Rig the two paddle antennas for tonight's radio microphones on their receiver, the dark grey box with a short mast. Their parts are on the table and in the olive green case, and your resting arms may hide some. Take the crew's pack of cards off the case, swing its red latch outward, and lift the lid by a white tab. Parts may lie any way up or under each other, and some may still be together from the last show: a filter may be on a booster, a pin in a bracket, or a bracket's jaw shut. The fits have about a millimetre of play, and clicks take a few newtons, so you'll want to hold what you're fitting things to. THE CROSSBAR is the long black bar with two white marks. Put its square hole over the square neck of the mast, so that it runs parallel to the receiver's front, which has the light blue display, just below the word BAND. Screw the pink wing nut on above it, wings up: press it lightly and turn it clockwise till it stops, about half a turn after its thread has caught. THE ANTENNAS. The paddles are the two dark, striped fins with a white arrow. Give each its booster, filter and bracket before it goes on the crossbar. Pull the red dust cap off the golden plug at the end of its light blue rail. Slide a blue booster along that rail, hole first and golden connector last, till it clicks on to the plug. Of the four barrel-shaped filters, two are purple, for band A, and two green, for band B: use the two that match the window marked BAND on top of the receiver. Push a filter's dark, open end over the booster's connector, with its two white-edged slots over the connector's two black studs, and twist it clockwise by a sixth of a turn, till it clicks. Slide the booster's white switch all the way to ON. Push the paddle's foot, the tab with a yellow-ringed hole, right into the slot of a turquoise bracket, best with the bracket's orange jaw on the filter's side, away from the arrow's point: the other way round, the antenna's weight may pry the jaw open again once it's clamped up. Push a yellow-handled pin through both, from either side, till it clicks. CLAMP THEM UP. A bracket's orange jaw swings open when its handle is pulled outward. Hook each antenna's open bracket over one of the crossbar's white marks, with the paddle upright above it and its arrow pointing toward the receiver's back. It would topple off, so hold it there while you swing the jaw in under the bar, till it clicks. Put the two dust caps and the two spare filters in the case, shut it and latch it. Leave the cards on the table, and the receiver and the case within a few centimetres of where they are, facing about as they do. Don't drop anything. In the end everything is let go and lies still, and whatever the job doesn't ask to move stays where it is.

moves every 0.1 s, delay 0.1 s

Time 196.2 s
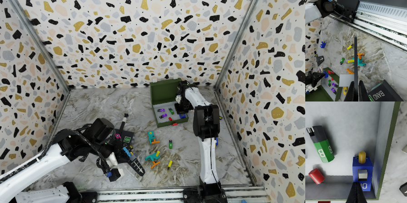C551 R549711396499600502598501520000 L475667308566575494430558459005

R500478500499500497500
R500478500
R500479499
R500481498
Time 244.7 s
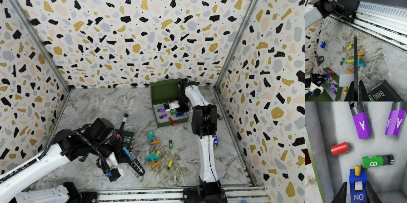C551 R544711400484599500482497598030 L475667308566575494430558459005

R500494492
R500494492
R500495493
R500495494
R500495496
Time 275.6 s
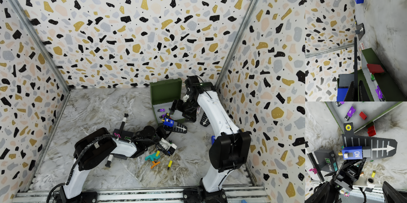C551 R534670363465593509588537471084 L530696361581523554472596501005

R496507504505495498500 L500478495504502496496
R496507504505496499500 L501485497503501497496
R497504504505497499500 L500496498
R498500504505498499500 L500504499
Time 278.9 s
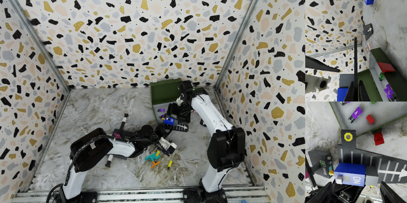C551 R529679366465593511591536480076 L530689360583518553476597505005

R499502500
hold
R500499499500500501495
R501499499500500501495
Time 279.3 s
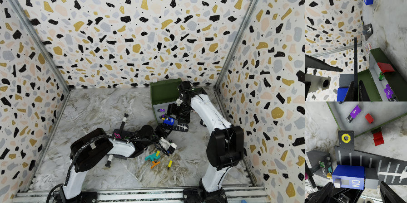C551 R529680367465593510591536479075 L529689360583518553476597505005

R502500499500500500490
R503500499500500500490
R503500499500500501490
R503499499500500501490
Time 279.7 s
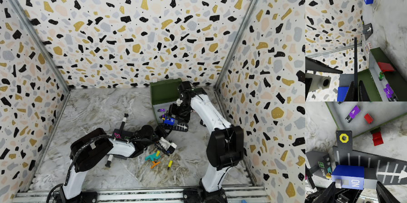C551 R529680367466594510591535479063 L529689360583518553476597505005

R501499498500500502490
R500498499500499502490
R499497499500499502491
R499497499501499502495
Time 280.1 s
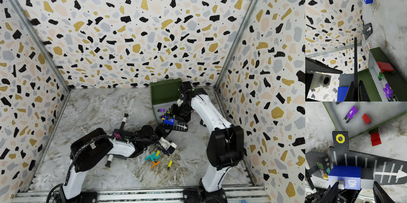C551 R530681367467594509591535478054 L529690361583518554476597504005

R498497499501499502495
R498497498500499502495
R498496498500499502505
R498497498
R498497498
R498497498
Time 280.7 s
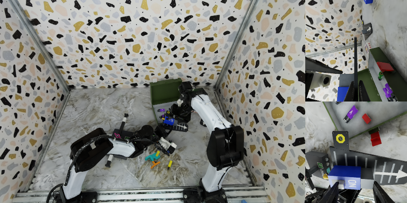C551 R530681367466594509591535478054 L529690361583518554476597504005

R498497499
R498497499
R499497499
R499497499
R499497500
R499497500
R499497500
R499497501
R499497501
R499497501
R499497501
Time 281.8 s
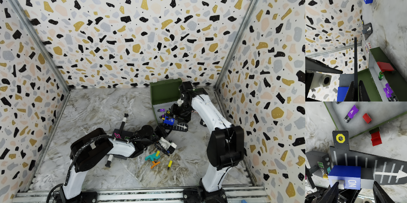C551 R530681366465593509591536478054 L529690361583518554476597505005

R499499500
R500500500500500500500
R500500499500500500516
R500500499500500500516
R501501499499500500511
R504504501499501497500 L498500502
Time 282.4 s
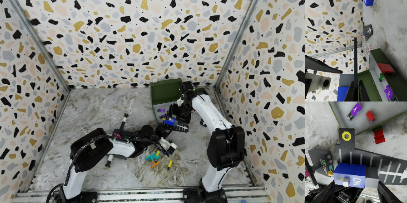C551 R529680366463592508590538479069 L530689360584518552476597505005

R504504501499502497500 L498500503
R504504502500502497500 L498500502
R504504502500502497500 L499500502
R504504501499502497500
R504504501499501497500 L499500502
R504504501500501497500 L499500502
R504504502
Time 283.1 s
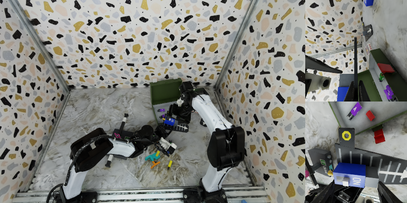C551 R529680365463593508590538479069 L530689360584518552476597505005

R503503502
R502503501
R501503501
R500502501
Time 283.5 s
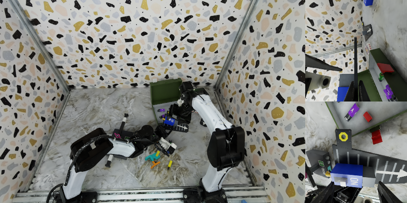C551 R530680366465593509591536479069 L530690360583518552476597505005

R500502501
R499502501
R499502500
R499502500
R500502499
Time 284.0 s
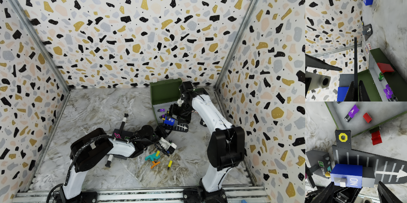C551 R530680366465593509591536479069 L530690360583518553476597505005

R500502499
R500502499
R500502499
R504491498
R508480497
R508481497 L495497499493497498496
R505484499 L490494497486493496496
R505493498 L484491495480490495496
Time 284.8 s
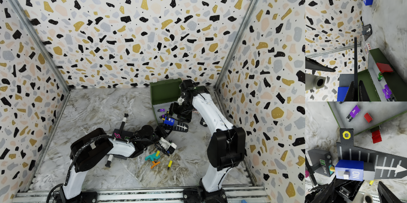C551 R530677366465593509591536479069 L529691360583519553476597501005

R504494498 L479485493478488493496
R504494500 L478480491478487492496
R504494501 L477483491477486491496
R503494501 L474490490477484492496
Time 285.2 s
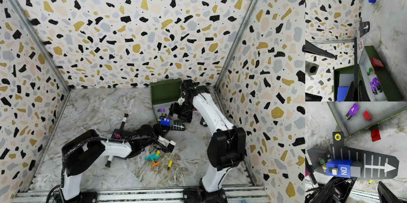C551 R531677365466594508591535479069 L524687359577526558483596479005

R501496501 L472494490476484493496
R500497500 L469496489477483493496
L468495489477482492496
L466495488478481492496
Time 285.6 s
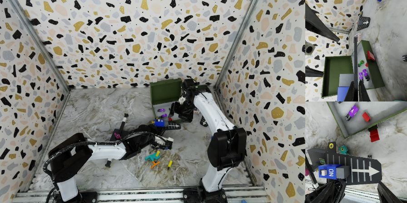C551 R532676365466594508591535479069 L517685357570534563495590457005

L466496488479481492496
L466496488480481490496
L466497489480481488496
L469496491481482486496
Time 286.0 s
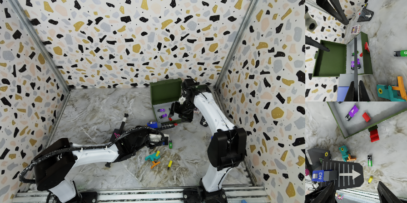C551 R532676365466594508591535479069 L508682353562540567513579440005

L472495493482483484496
L475493494484484482496
L477492495485484481496
L479490496486485480496
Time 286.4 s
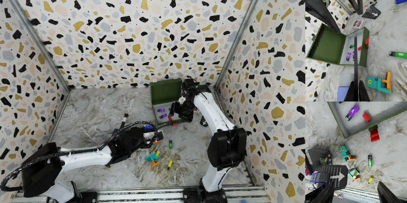C551 R532675365465593508591536479069 L502680351558542570535564432005

L481488498486486479496
R501495491504499496500 L482488498487487478496
R502490483509498491500 L483488499487488478496
R500501473515498487495 L483488500487488477496
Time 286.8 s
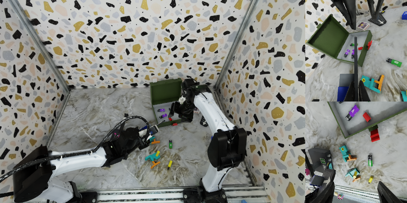C551 R532675365466594509591535480069 L498677350557540571555545430005

R498514468519499483495 L485486501488489476496
R499518480515500487490 L489488501492492482496
R500524491516503487490 L491487501493493482496
R500528496519504487490 L492485501494494481496
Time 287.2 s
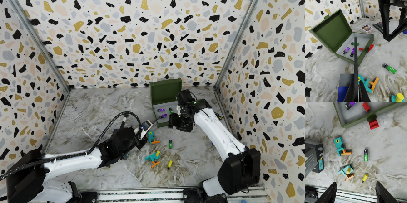C551 R530677352475595520596527490059 L495675350557538573569525433005

R501531492518504487490 L492485500495495482496
R498527490519504488490 L492482500495495481496
R499525495522506489494 L494481500495496480496
R499526494521506489500 L494482500495496481496
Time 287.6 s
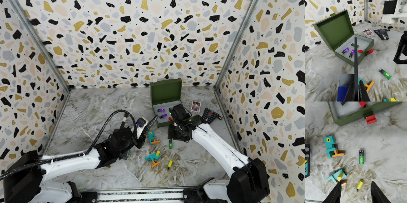C551 R529687345485594532598517494046 L493673350558535574576509436005

R500527492522506488500 L493481500495496479496
R499526493525506488500 L493480500494496478496
R501519496523506490500 L494482500495497480496
R504518498526507492500 L494479500495498478496
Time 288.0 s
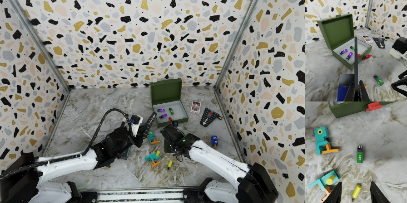C551 R527698337495589545600506500045 L492670350559531575580490441005

R504517500530507493500 L494478499494498476496
R507525509529506495500 L493476499493498474496
R508528522526506497500 L493474499493498472496
R507514528521507500500 L493473498493498471496
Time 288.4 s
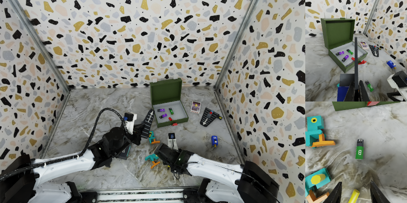C551 R527709333501580560600497502045 L490666351561525575578469446005

R502500523517505502500 L492473498492499470496
R499489517514504503500 L492472497492500470496
R503491512511504501500 L492471497493500470496
R507495508508504499500 L492470496493501470496
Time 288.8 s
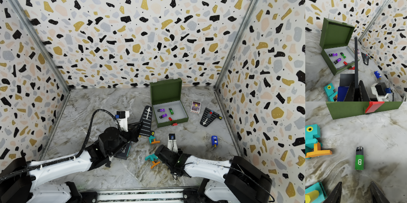C551 R526712337501573568600500500045 L488661351563516576569444454005

R508497506507504498500 L492471495493502470496
R508498504505503498500 L491470495493502470496
R507498502503503498500 L491469495494503470496
R504499501 L491469494494504470496
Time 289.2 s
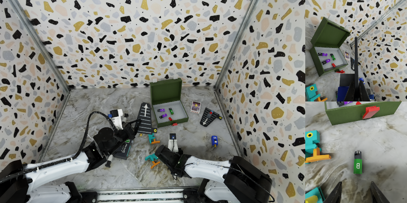C551 R527711339502570571600499497045 L486656351565506576552423462005

R502499501 L490469494494504470496
L490468493494505470496
L490467492494505470496
L490467491495506470496
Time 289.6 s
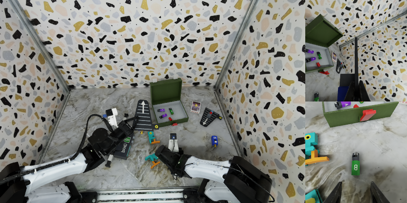C551 R528710339504569573600498496045 L484650351566496575529409470005

L489467491495506470496
L489466491496507470496
L488465491496507470496
L489463490497508469496
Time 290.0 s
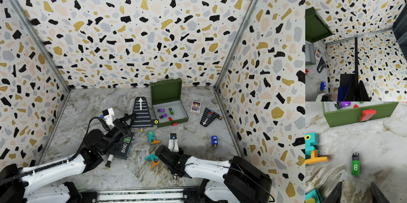C551 R528710339504569573600498496045 L483643350566484574502403478005

L489462490498508469496
L492459492500507470496
L494460495501505472496
L496467498502503478496
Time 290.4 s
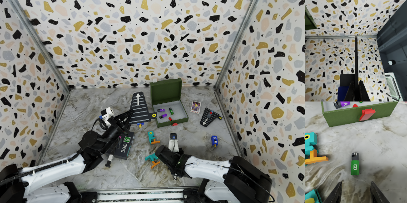C551 R528711339505569572600498496045 L481634349563470571473405484005

L499469501503500482496
L501467501505498484496
L503468500506497486496
L501471500506497488496
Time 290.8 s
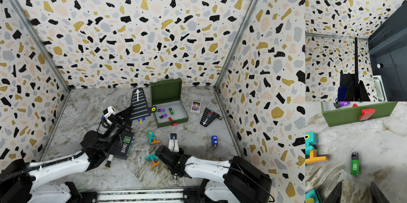C551 R529711339505569572600498496045 L482629350558462572460410485005

L499475500506497490496
L499476501505497491496
L500478500505497491496
L501479500505497492496
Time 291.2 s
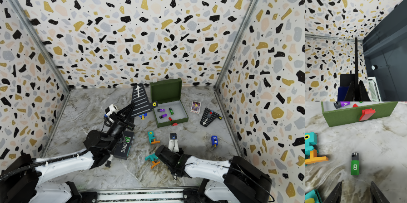C551 R528710339505569572600498496045 L483625351553456573453413482005

L500482499505497493496
L498485499504498495496
L497486497504499496496
L498487497504499497496
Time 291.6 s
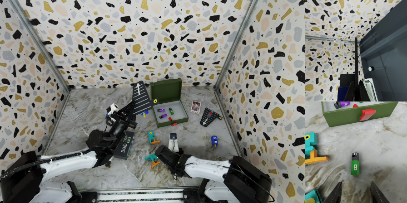C551 R528710339504569572600498496045 L484624352550454573450416480005

L498488497504499498496
L499488497504500498496
L499491497503500499496
L500495498
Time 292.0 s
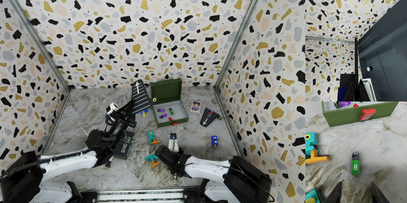C551 R528710339504569572600498496045 L483621352548451573448417479005

L501498498
L501499499
hold
hold
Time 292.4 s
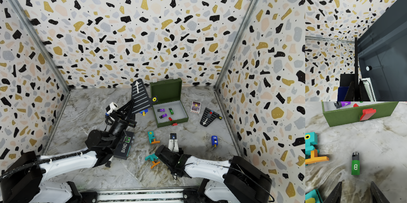C551 R528710339504569572600498496045 L483621352548450572448417478005

hold
hold
R497505509500501500500
R494509517500503501500
R493508516
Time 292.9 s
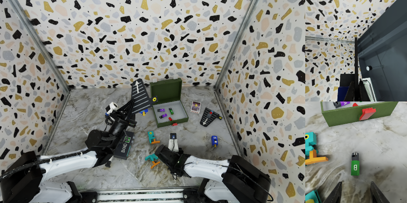C551 R528712340506570571600497495045 L483621352548450572448417477005

R493506516
R494504516502499503500
R497504513
R496505512
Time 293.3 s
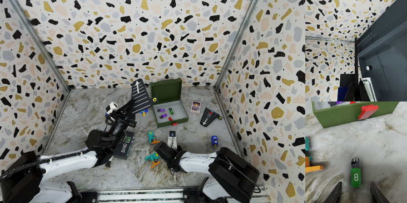C551 R528715345508571570600497491045 L484621351548450572448417477005

R495504511502498502500
R496504510502498501500
R497504508
R498504506502498501500
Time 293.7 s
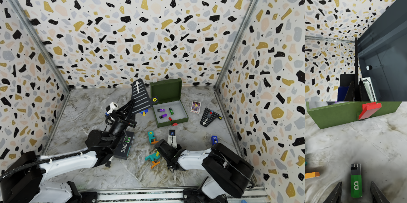C551 R528717347508571570600498491045 L484620351548450572448417477005

R501505505
R503507504
R503507502
R503506499
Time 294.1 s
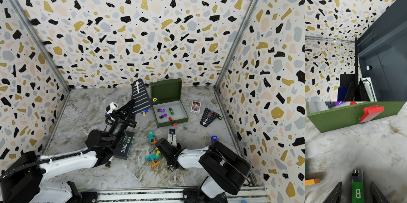C551 R528718350507570571600499491045 L484621351549450572449417478005

R502505497
R503504496
R504505496
R504505495500498499491
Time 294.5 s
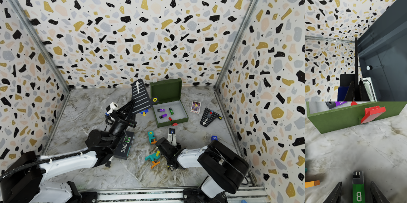C551 R528718350506569572600500491045 L484621352549451572449417478005

R503504496500499499491
R501501499500499500482
R499499501500500500482
R499499500500500500482
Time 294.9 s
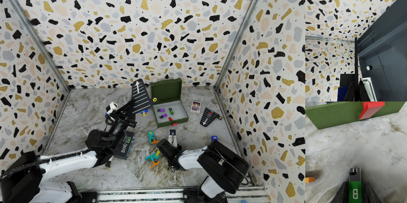C551 R529720349506570571600499493026 L484621351549450572449417478005

R500499500500500500485
R500499500500500500487
R500499500500500500488
R500499500500500500492
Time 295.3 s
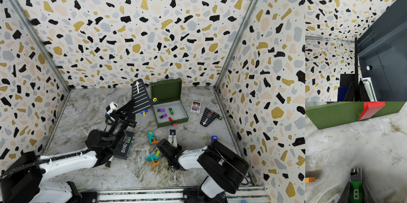C551 R529720349506570571600499493017 L484621351549450572449417478005

R499500500500500500492
R500500500500500500492
R500499500
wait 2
R500488500
R500477500
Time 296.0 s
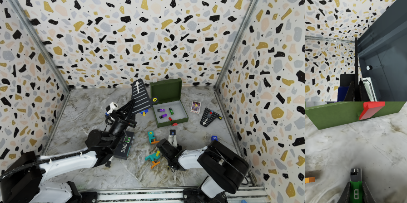C551 R529720349506570571600499493017 L484621351549450572449417478005

R497461501501500501490
R494452502501499502490
R487447495501498506490
R481446487500496509490
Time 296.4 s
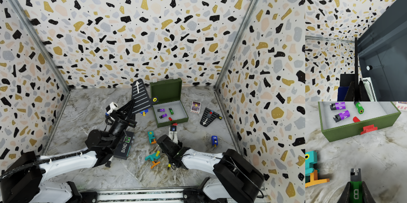C551 R527707350503567574600503493017 L484621351549450572449417478005

R476446479500494514490
R473445474500493517490
R474446469500493520490
R474446467500493522490
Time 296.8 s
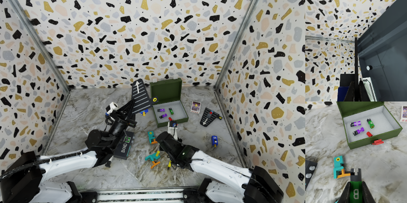C551 R520687345488563576598519500017 L484621351549450572449417478005

R475446466500492523490
R476444466500492524490
R475443466501492524490
R475441467501492525490
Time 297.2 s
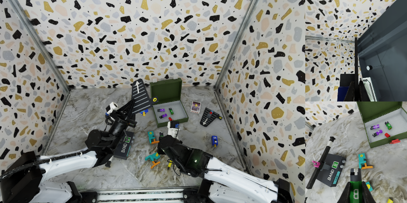C551 R512670335466556576591541511017 L484621351549450572449417478005

R475440468501493525490
R476438470502494525490
R477436472502494526490
R480435475501495527490
